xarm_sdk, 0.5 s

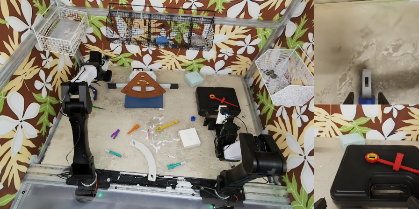R 354 -288 100, 98 6 -20, 6 -100 2, 95. L 580 350 66, 54 -6 -84, -10 -99 1, 31. Camera -158 2 876, 57 2 -82, 8 -100 3
right.set_servo_cartesian([354.1, -288.4, 100.4, 173.1, -78.5, 10.3])
right.set_gripper_position(850)
left.set_servo_cartesian([580.0, 349.6, 66.4, 179.5, -33.1, -5.8])
left.set_gripper_position(277)

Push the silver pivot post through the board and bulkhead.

right.set_servo_cartesian([354.2, -288.5, 100.6, 173.1, -78.5, 10.3])
left.set_servo_cartesian([571.5, 349.9, 60.3, 180.3, -30.9, -6.0])
left.set_gripper_position(274)
